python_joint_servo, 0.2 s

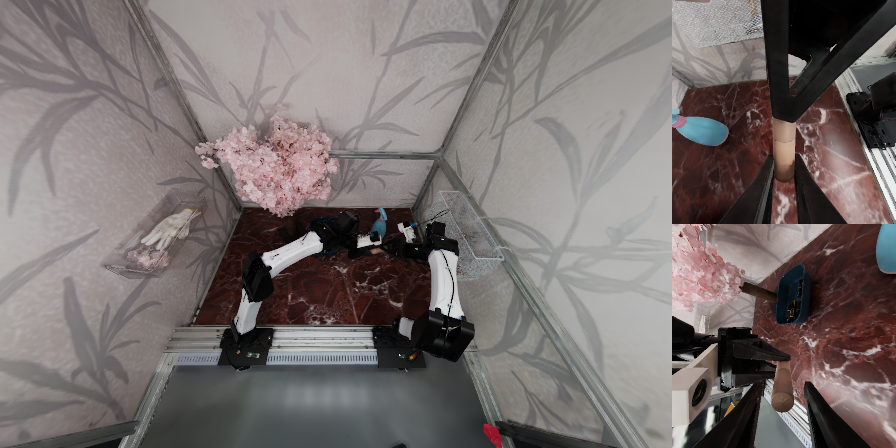R joints -18 71 71 -72 -56 -4, 265 -246 269, 42 73 -54, 12 -64 -76, 46. L joints -52 119 112 -36 30 31, 274 -190 231, -2 -80 -60, -99 8 -9, 19. Camera -131 -36 899, 64 -2 -77, -1 -100 2
right.servo_j([-0.316, 1.247, 1.232, -1.256, -0.974, -0.078])
right.gripper.move(0.046)
left.servo_j([-0.910, 2.084, 1.958, -0.626, 0.528, 0.549])
left.gripper.move(0.019)

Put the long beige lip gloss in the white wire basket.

right.gripper.move(0.042)
left.gripper.move(0.006)
